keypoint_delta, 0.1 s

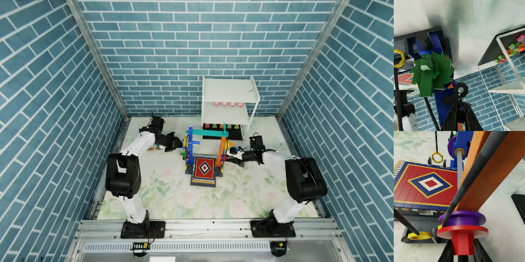R 174 807 460, -85 49 19, 9 -22 97, 24. L -78 748 504, 74 65 16, 5 -29 96, 11. Camera 892, 0 78 63, 100 0 0

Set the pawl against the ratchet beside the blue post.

R500500500502495523498505477 L499509482499486522501488546
